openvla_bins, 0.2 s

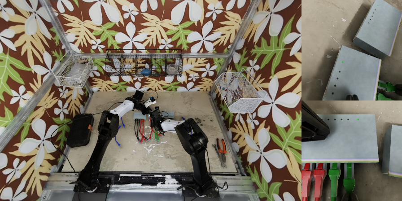R 48 161 999, -4 3 100, 100 -7 4, 6. L 9 95 1035, 73 40 55, 32 51 -80, 0. Camera 886, -2 -65 -76

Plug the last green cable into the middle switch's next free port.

128 128 128 128 128 128 0 127 131 130 126 126 129 0
